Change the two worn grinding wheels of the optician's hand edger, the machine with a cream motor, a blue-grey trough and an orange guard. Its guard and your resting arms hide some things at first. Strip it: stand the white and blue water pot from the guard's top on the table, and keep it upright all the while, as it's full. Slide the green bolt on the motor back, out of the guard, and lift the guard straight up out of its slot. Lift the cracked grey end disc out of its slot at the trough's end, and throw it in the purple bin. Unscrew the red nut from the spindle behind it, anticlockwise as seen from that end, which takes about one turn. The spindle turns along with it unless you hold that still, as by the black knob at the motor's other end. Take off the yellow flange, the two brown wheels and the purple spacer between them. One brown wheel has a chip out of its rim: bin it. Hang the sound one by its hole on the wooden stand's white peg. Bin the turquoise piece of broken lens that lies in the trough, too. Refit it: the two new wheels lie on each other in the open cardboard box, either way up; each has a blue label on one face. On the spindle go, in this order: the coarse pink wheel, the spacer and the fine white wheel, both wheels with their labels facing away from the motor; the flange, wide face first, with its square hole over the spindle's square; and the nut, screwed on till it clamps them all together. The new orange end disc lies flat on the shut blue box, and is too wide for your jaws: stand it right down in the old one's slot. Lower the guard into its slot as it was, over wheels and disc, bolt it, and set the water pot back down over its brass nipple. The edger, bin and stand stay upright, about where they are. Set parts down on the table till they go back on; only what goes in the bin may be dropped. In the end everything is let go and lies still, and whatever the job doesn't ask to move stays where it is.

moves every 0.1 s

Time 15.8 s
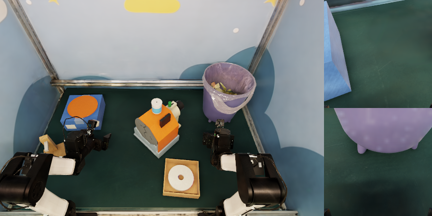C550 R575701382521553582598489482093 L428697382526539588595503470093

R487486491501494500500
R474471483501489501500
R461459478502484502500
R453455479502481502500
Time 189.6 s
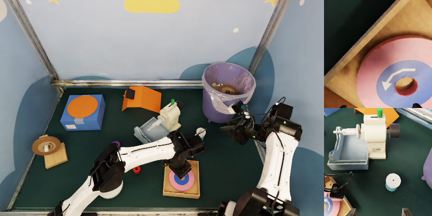C550 R565648358442557558571500570042 L521705335505600504565500424061

L501516504
L501513504
L500512504
L499513503
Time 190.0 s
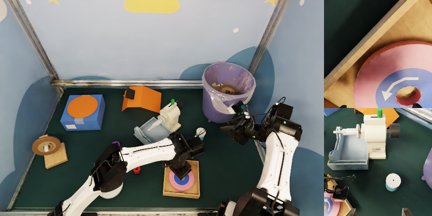C550 R565648358442557558571501570042 L522708336506600504565500424061

L498514503
L499515503
L498515503
L498514503
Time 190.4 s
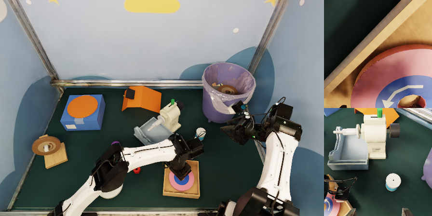C550 R565648358442557558571501570042 L522711336506600504565500424061

L498511503
L498508503
L498507503
L497506502
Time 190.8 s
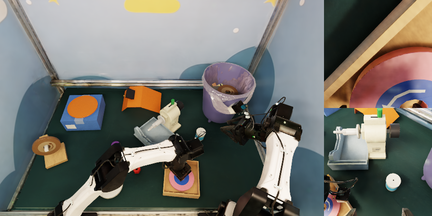C550 R565648358442557558571501570042 L522712336506600504565500424061

L497506502
L497505502
L498502503
L499501502
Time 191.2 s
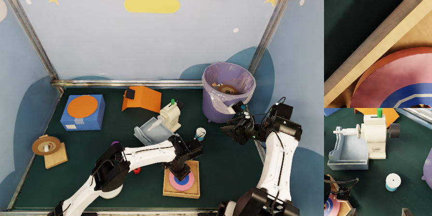C550 R565648358442557558571501570042 L521713336505600504565500424061

hold
hold
hold
hold
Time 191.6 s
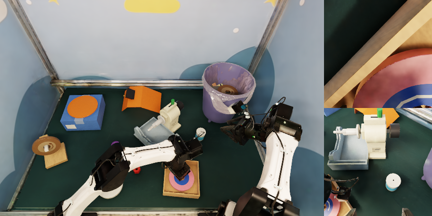C550 R565648358442557558571501570042 L521713336505600504565500424061

L500500500500500500460
L500500500500500500460
L500500500501500500460
L500500500501500500460
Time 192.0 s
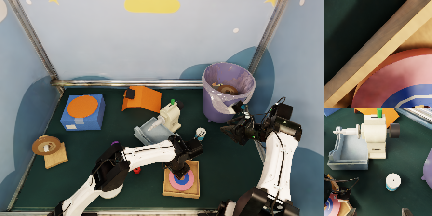C550 R565648358442557558571501570042 L521713336506600504565500424049

L500500500501500500460
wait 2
L499488500
L499476500
L499464500
L501453500
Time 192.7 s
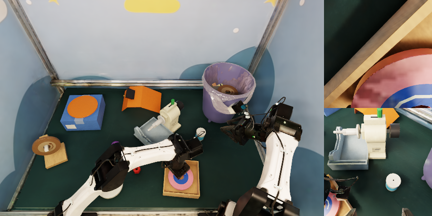C550 R565648358442557558571501570042 L521711337504600505565501424049

R491502495495503504500 L496447500497500493490
R481505489489506508500 L488446499494501489490
R475508483485509511500 L477451500490501484490
R472505481484511511500 L475450503488501479490
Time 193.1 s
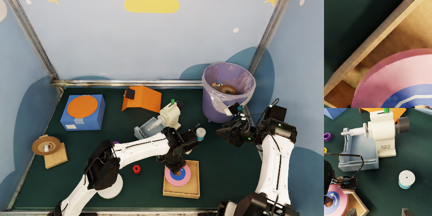C550 R561650355440558554573513567042 L516703338506600501565497424049

R474504482484513511500 L479453504487501473490
R476505484484514511500 L486457504487502470490
R477507485483514512500 L488456501488503468490
R478507486484515512500 L489450499489504467490
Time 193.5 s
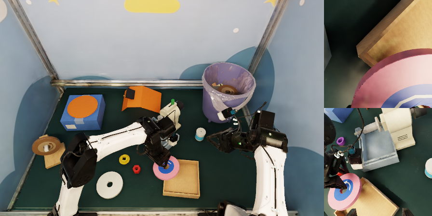C550 R550653348437561549576536554042 L502696341525596487566473430049

R486503493489511508500 L499454497493504472490
R486502493489512508500 L498451497495504471490
R484502493489512508500 L495452497494504470490
R478505488486513510500 L497459494495504475490
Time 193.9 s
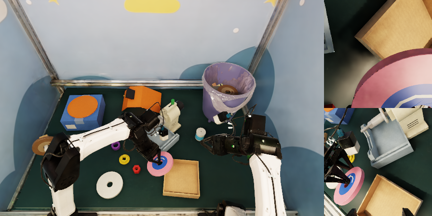C550 R545655344436562546577549541042 L497690341541589481560458432049

R477504487486514511500 L503463497498503480490
R478504489486515512500 L513469495500505484490
R478504491485516512500 L514473492500505487490
R478503492485516512500 L512475493500504489490
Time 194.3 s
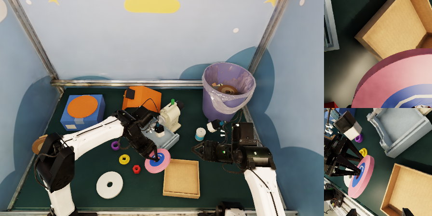C550 R535659336433562540573566521042 L495686343549585479557451434049

R478502493486517512500 L511476494501503490490
R478502494486517512500 L510477495501503491490
R478501494486518513500 L508481496501502492490
R479499497488517512500 L506488498500502495490
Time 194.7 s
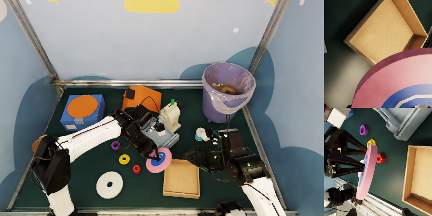C550 R527662330430562535567574502042 L496682341554582479552448433049

R482498500490517511500 L504495500
R485495503493515510500 L503498502
R492493508497513507500 L502499502
R493492508499511507500 L501501502
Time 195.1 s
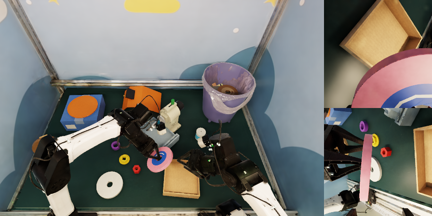C550 R522664326429562533560578482042 L498680341556580478550446432049

R493492508501509506500 L500503501
R491493505501507506500 L499504500
R492492505502507506500 L499504500
R492492506502507506500 L499504500
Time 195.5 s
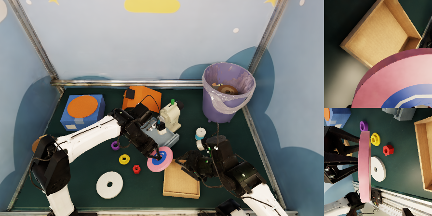C550 R519665325429561533556579474042 L498680341556580479550447432049

R492492505502507505500 L499504500
R493491506503506505500 L499504500
R495490508504505504500 L499504500
R498490510506504504500 L499504500
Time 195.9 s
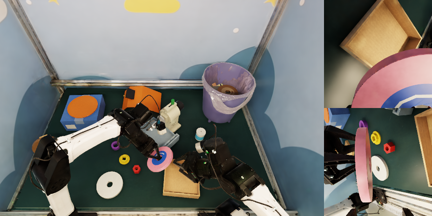C550 R518665324428561533553579469042 L498680341556580479550447432049

R498490509507503503500 L499504500
R498490509507502502500 L499503500
R498490508507502502500 L499502500
R498491507506501502500
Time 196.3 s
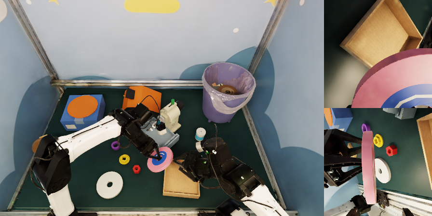C550 R518664325428560536551580470042 L498680341556580478550446432049

R499493505505501502500
R499496503
hold
hold
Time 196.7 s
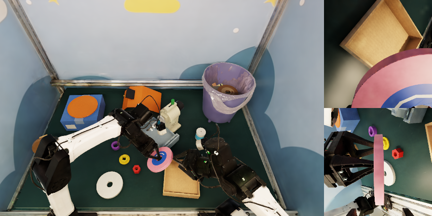C550 R517662326427556539550583473042 L498680341556580478550446432049

hold
R500501499
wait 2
R492507503
R486511507
R484512508
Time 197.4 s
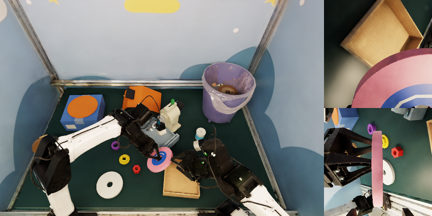C550 R515665326427557537551582473042 L498680341556580478550447432049

R486510512
R488505513
R489503512
R490502510
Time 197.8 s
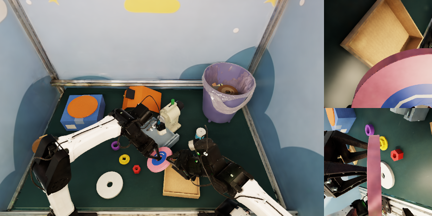C550 R511668329427558537551582472042 L498680341556580478550447432049

R492502508
R493503507
R493502507
R492503507
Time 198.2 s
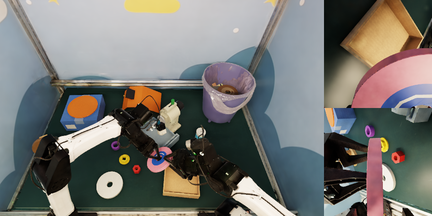C550 R509670330428558538551582472042 L498680341556580478550447432049

R494503506
R496502505
R498500504
R499500503
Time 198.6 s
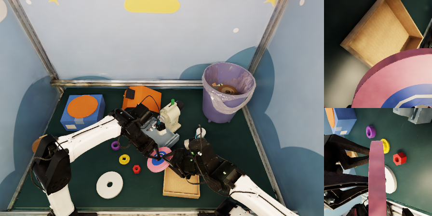C550 R508670331427557538550582472042 L498680341556580478550447432049

R500501502
hold
hold
hold
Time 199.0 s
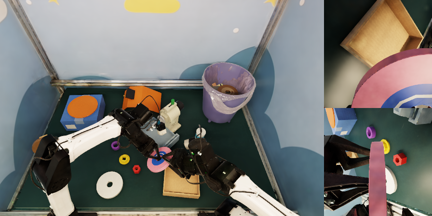C550 R507670331427557538550582473042 L498680341556580478550447432049

hold
R500500500500500500460
R500500500500500500460
R500500500500500500481
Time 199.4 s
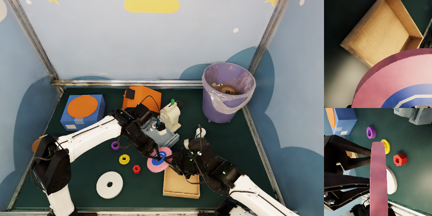C550 R507670331427557539550582473012 L498680341556580478550447432049

R500500500499500500489
R500500500499500500489
R500500500499500500489
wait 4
L500500500500500500514
L500500500500500500513
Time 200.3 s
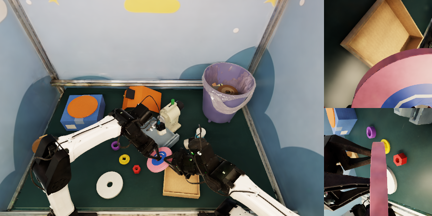C550 R507671331428558538551582472012 L498680341555580478550447432055

L500500500500500500512
R500495501
R499492502503500502490
R499492502503499502490
R499492502503499502490 L493490503
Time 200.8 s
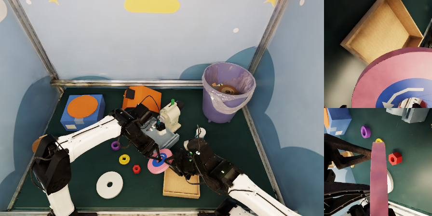C550 R508673331429560537552580470012 L497680341555580478550447432060

R499492501503499502490 L486480505
R498493501503499502490 L478477509500498502500
R498494501503499501490 L471478513500496504500
R498496501 L464493514500493509505
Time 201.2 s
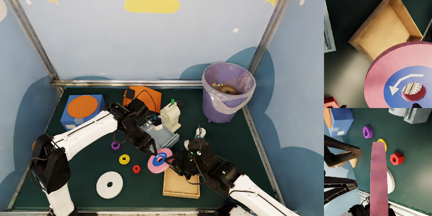C550 R508672331428559538551581471012 L494676344555581479552447433060

R498496501 L461506515500491513505
R498496501 L463512514500491514500
R498497501 L462517516501490515500
R499498501 L460521517500489516500
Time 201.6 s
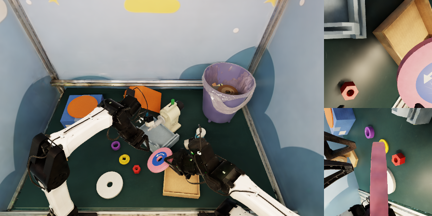C550 R508671331428558538551581472012 L485678350549586484562453437065

L461523516500489516500
R493502505504497497490 L459526517499488518506
R486503510508494493490 L458529517498487519506
R483505512510493492490 L461529515497487518500
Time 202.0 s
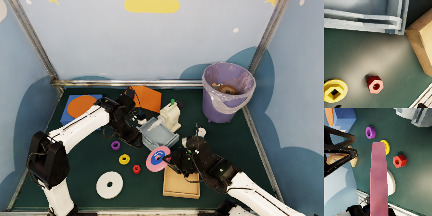C550 R506671332428558538553581476012 L475683356539592491573463443070

R481505514512492490490 L458530515497486519500
R482505515514492490490 L457529516497485519500
R483504515513492490490 L459527515497486518500
R484504515514492490490 L458528516497486518507
